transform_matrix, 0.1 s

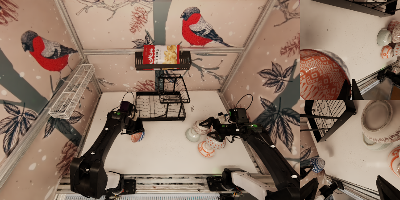R 241 -210 188, 40 60 -70, -33 -62 -72, 88. L 259 160 172, 15 -52 -84, 0 -85 53, 4. Camera -107 112 855, 66 -1 -75, -3 -100 -2
right matrix: 0.858 -0.328 0.395 0.241 -0.512 -0.616 0.599 -0.210 0.047 -0.716 -0.696 0.188; gripper: 0.088
left matrix: 0.988 0.004 0.155 0.259 0.084 -0.851 -0.518 0.160 0.130 0.525 -0.841 0.172; gripper: 0.004

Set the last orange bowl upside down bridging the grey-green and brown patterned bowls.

right matrix: 0.852 -0.300 0.428 0.248 -0.523 -0.475 0.708 -0.185 -0.009 -0.827 -0.562 0.201
left matrix: 0.981 -0.025 0.193 0.266 0.118 -0.711 -0.693 0.113 0.155 0.702 -0.695 0.210; gripper: 0.000
